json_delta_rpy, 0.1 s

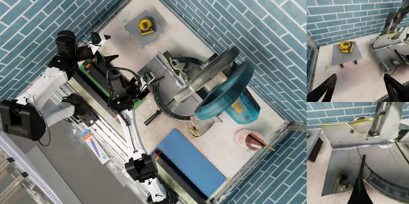R 364 136 116, 82 -11 -56, -14 -99 -1, 0. L 349 359 183, 86 -36 -36, -39 -92 0, 92. Camera 280 24 909, 3 4 -100, 70 -71 0

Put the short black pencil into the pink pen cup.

{"right": {"position": {"x": 1.9, "y": -0.7, "z": -2.0}, "rotation": {"roll": -0.2, "pitch": -1.6, "yaw": -1.6}, "grip": 0.27}}
